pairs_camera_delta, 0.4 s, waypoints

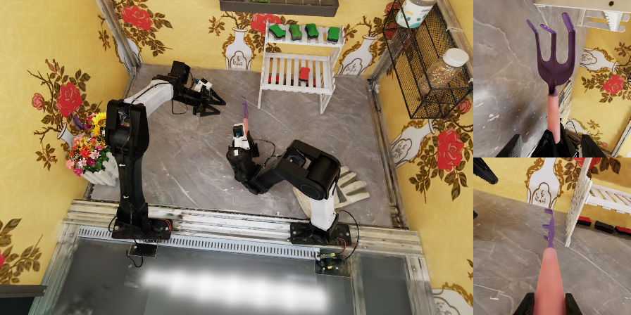R 31 -86 937, 5 -79 61, 97 -10 -21, 23. L -65 -191 955, 89 24 39, 46 -51 -73, 50. Camera 897, -1 -46 -89

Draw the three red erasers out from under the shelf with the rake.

R: position x=+54 y=+29 z=-18 rotation rx=-2.8 ry=+28.9 rz=-20.5 grip=-13 | L: position x=+0 y=-2 z=-7 rotation rx=+0.6 ry=+0.6 rz=-0.5 grip=+1
